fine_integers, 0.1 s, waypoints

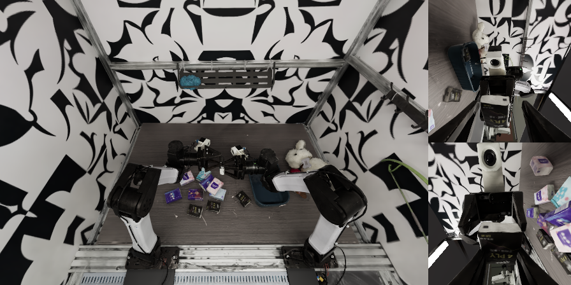R 303 25 187, 1 100 -2, -5 -2 -100, 38. L 340 46 195, -1 -100 0, 0 0 100, 67. Camera -54 65 801, 63 0 -78, 0 -100 0
30299,2548,18710,-15886,502,327,3790,33956,4580,19501,15716,-58,-90,6679

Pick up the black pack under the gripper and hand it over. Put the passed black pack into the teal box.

29783,-1950,18210,-17744,247,254,2722,32980,11584,19501,17261,304,94,6754
